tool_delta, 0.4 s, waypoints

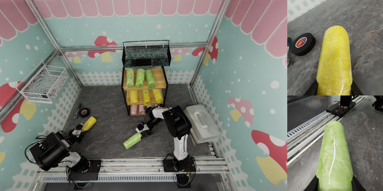R -46 827 318, -70 49 -52, -60 -1 80, 40. L -479 862 382, 23 48 85, 85 32 -41, 41. Camera 893, -1 77 64, 100 2 0

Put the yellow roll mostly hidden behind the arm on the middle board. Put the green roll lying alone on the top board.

R519494489496502504460 L538488464503503504459
